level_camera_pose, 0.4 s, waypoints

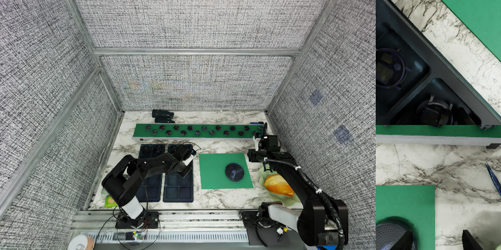R 370 770 430, 0 84 55, 100 0 1, 52. L -12 866 389, 27 92 28, 72 -1 -69, 44. Camera 885, 0 77 64, 100 -1 0
R593693358500584555600500501052 L497717347527592528572499431044

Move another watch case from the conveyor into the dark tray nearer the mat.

R593693358500584555600499501052 L497711347527592528572500431043
